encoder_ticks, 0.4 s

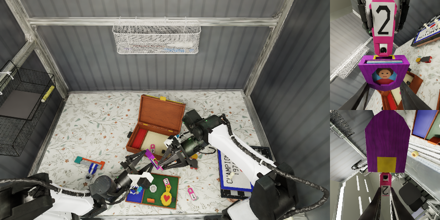R joints 27 84 70 -71 -71 38, 148 -44 257, -43 85 -32, -37 -48 -79, 21. L joints -63 81 10 78 -17 54, 201 15 195, 69 -72 10, -38 -48 -79, 61. Camera -122 -49 882, 63 -1 -77, -2 -100 0
2360,3001,2842,1237,1238,2478,21,1331,2966,2160,2930,1855,2666,61

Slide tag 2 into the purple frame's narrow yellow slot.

2361,3011,2845,1254,1249,2494,0,1330,2969,2160,2939,1855,2669,20
